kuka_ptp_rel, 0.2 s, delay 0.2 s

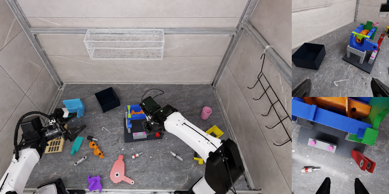R joints 38 89 73 -54 6 13, 287 -103 158, 33 12 -94, 40 -92 2, 36. L joints 19 57 31 -8 63 31, 287 247 216, 65 -72 -24, -74 -67 1, 88. Camera -115 -77 873, 65 1 -76, 1 -100 0

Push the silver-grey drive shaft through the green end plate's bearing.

R: PTP_REL {A1 -2.24, A2 -2.14, A3 -2.97, A4 0.05, A5 -1.71, A6 -4.48}
R: GRIP(36.2)
